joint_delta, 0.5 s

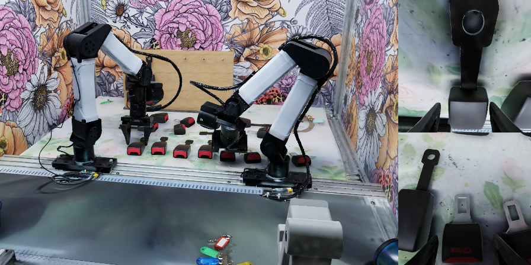R joints 80 67 22 -30 35 68, 132 -147 31, 61 7 -79, 12 -99 0, 67. L joints -31 93 50 -59 7 -34, 162 181 31, -25 0 -97, 6 -100 -1, 59. Camera -1079 -254 595, 91 16 -38, 17 -99 0

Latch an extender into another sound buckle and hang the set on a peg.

R517533479552507516501 L498519487547498501501
